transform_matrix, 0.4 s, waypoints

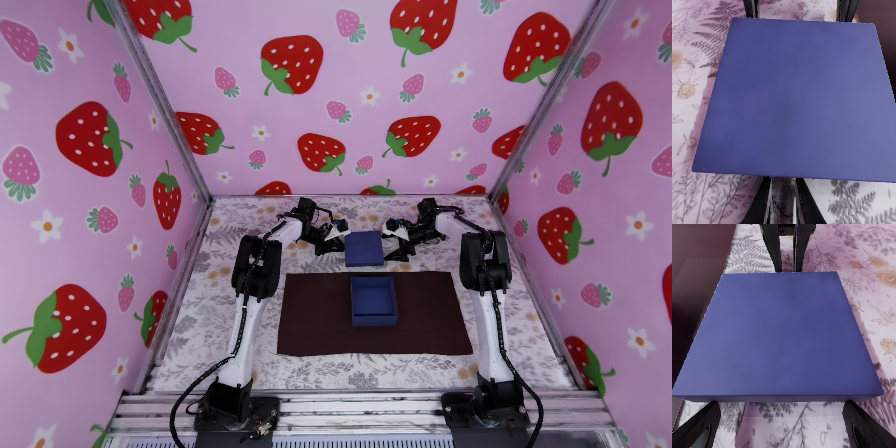R 484 -117 29, 2 82 -58, 100 -1 2, 88. L 493 40 19, 4 -77 -63, -100 -3 -2, 16. Camera -117 60 882, 64 0 -77, -1 -100 0
right matrix: -0.008 1.000 0.022 0.484 0.577 -0.013 0.817 -0.117 0.817 0.019 -0.577 0.029; gripper: 0.088
left matrix: 0.004 -0.999 0.042 0.493 -0.631 -0.035 -0.775 0.040 0.775 -0.023 -0.631 0.019; gripper: 0.016

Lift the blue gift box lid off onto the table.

right matrix: 0.028 0.999 -0.022 0.477 0.579 0.001 0.816 -0.114 0.815 -0.036 -0.578 0.005
left matrix: 0.017 -1.000 -0.012 0.480 -0.584 0.000 -0.812 0.037 0.812 0.021 -0.584 0.014
